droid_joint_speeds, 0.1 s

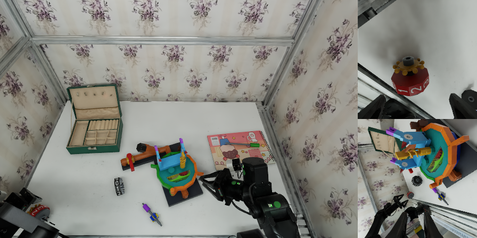R joints 10 39 39 -44 -40 66, 178 -160 204, 44 74 -52, -37 -38 -85, 22. L joints 68 70 49 -69 18 11, 114 448 96, 30 -12 -95, 79 -52 32, 89. Camera -113 -62 867, 65 -1 -76, 0 -100 2

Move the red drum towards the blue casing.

[0.00, 0.00, 0.00, 0.00, 0.00, 0.00, 0.75, 0.06, 0.08, 0.00, 0.00, -0.01, 0.00, 0.00]
